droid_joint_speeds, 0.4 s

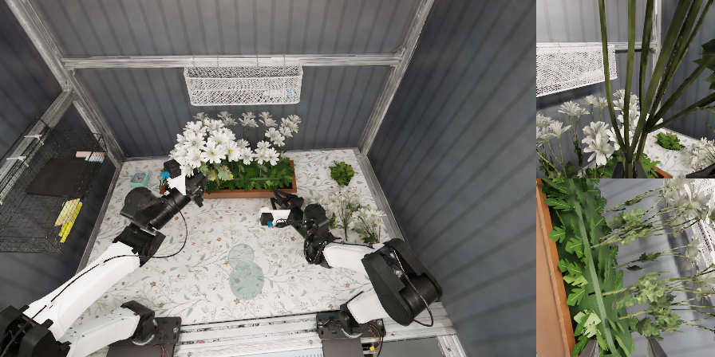R joints 28 83 26 53 -7 -69, 351 -88 195, 81 58 -7, 28 -27 92, 29. L joints -26 62 41 32 18 -1, 321 98 368, 71 -68 18, -69 -73 -4, 4. Camera -123 -39 880, 63 -3 -78, -3 -100 2

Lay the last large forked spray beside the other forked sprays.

[0.01, -0.82, 0.24, -1.04, -0.59, 0.86, 0.67, -0.55, -0.31, 0.55, -0.92, -0.42, 0.03, 0.97]
